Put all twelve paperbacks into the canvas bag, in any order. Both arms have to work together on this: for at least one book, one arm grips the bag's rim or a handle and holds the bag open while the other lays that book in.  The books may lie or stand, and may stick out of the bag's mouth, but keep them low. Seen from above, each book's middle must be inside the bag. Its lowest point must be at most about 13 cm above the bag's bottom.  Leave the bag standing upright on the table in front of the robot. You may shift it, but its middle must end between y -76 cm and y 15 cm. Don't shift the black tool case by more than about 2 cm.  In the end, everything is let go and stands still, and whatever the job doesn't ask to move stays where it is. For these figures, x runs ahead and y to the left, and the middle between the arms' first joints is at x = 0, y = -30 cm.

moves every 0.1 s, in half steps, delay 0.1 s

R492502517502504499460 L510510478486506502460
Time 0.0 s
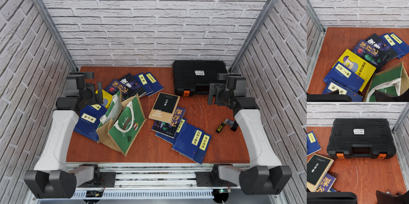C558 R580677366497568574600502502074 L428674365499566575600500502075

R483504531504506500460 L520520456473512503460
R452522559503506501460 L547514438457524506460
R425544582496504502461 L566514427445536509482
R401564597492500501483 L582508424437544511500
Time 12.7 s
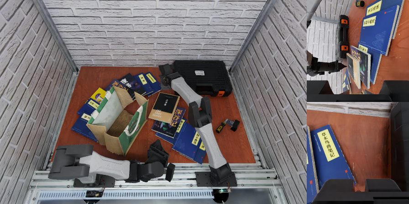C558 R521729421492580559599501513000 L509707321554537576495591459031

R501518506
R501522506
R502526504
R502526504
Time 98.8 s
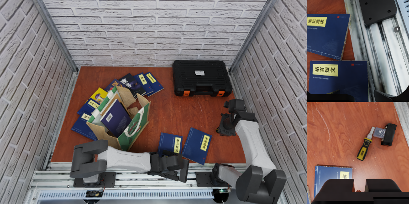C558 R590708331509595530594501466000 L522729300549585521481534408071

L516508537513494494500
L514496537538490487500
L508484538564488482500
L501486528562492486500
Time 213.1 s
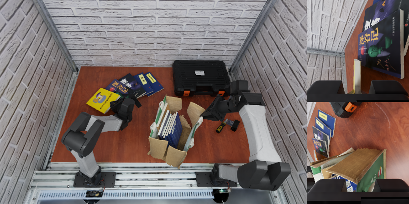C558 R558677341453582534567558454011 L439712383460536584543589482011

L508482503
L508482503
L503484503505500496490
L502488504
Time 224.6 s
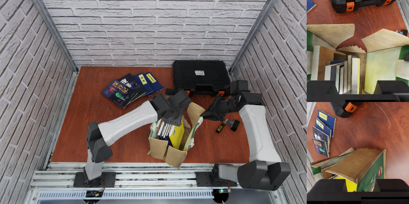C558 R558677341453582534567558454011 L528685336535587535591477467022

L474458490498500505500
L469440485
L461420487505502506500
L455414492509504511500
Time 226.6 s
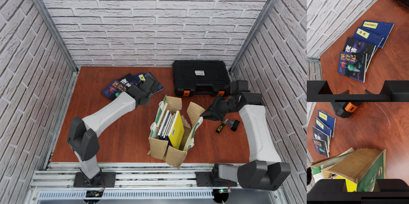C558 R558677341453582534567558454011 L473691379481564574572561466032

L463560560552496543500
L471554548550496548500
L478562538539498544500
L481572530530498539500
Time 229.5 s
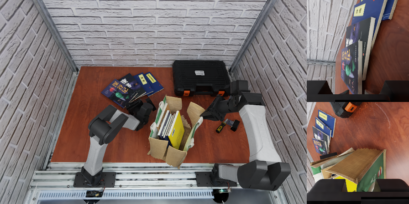C558 R558677341453582534567558454011 L460728388463535586542589481032

L504510505
L499508512499504498500
L494508516
L485508520
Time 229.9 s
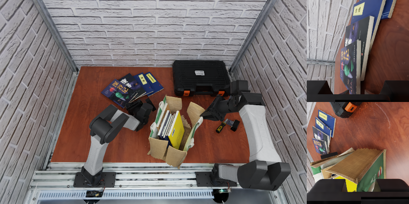C558 R558677341453582534567558454011 L459728388463534586542589482032

L480506524
L480506524497506499500
L482508523497506499500
L487510519497506499500
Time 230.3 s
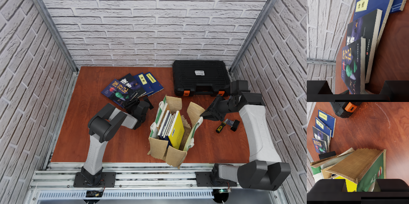C558 R558677341453582534567558454011 L455728391462535586541589482032

L489508516497504499500
L494506511499502498468
L500504509499502498468
L501502508499502498482
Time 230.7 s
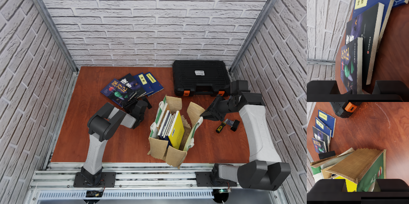C558 R558677341453582534567558454011 L453729392462535586540590481015

L501502508500502496486
L501502508500502496486
L501502508500502496486
L499494503497502497490
L499484498493502499490
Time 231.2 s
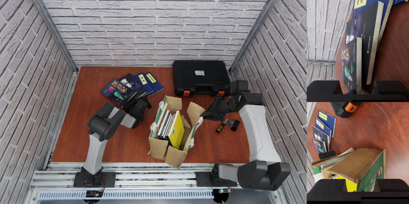C558 R558677341453582534567558454011 L453728392462535586540590481015

L498456496492502501490
L498426495490502502490
L503392501498502496490
L511370510508502492490
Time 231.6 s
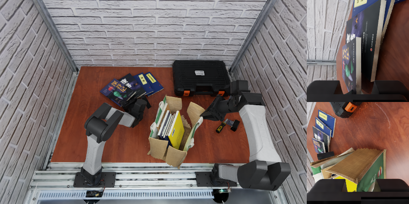C558 R558677341453582534567558454011 L452720392462538584539589478012

L514400511509502491488
L514438507506502495490
L511470500503502497491
L510480498501502497491
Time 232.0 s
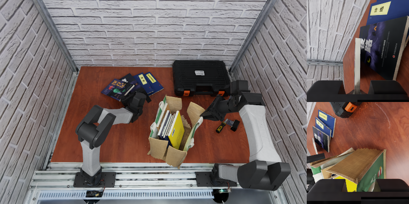C558 R558677341453582534567558454011 L452713393463536586541589481010

L510480498501502497491
L510480498
L508480499
L504480500
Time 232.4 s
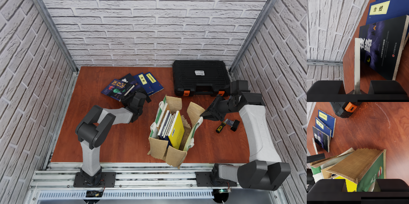C558 R558677341453582534567558454011 L452712393463537585541589480009

L505484502
L506488504
L506492504
L506492504
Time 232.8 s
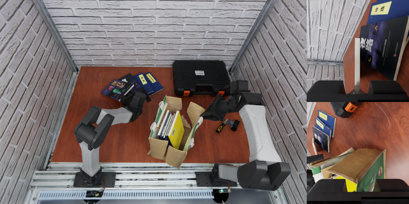C558 R558677341453582534567558454011 L452711393462537585541589480009

L506492504
L506494504
L503494503
L503496503
L503496503
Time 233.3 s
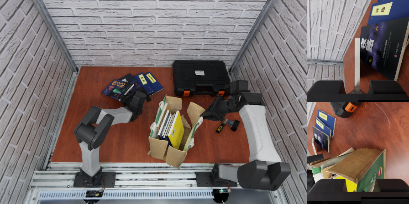C558 R558677341453582534567558454011 L452710393463536585542589480009

L503498503
L503498503
L503498503
hold
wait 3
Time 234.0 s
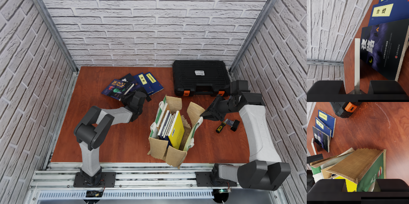C558 R558677341453582534567558454011 L453710393463536586542589481009

L504500479494500496492
L507500457485500491492
L523466424485502481492
L531438398485502472492
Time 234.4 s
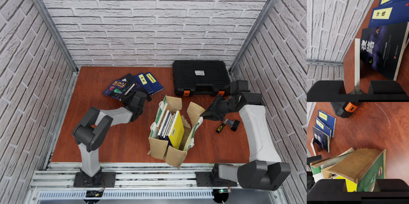C558 R558677341453582534567558454011 L456707390467539586546586478009

L533408382489500465492
L527394379493496464492
L522390383494494463492
L524392386495492465492
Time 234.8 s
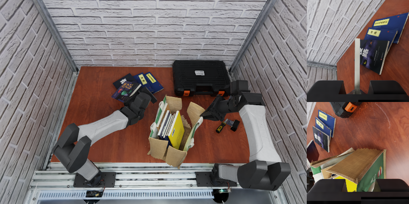C558 R558677341453582534567558454011 L469683371487544589566571475009

L522394387495492465492
L523396389496492467492
L517394392496490467492
L515392395499488468492
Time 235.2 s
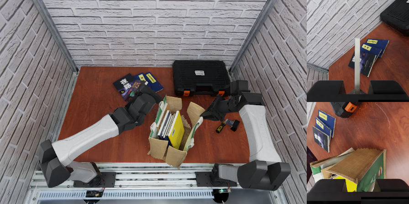C558 R558677341453582534567558454011 L480664356502545589579554471009

L511390401501486469492
L508388405504486470492
L506394414505486472492
L510402425505484476492
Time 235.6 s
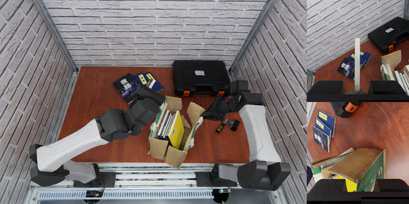C558 R558677341453582534567558454011 L489641338520541589589531466009

L520426436501486478492
L530444440497486479492
L547468429488494468492
L564480417480500456492
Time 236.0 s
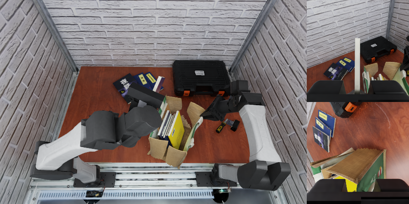C558 R558677341453582534567558454011 L500624321536537585591504459009

L571500405472506451492
L580510399468510448492
L562524424475508468492
L543528450483504481492
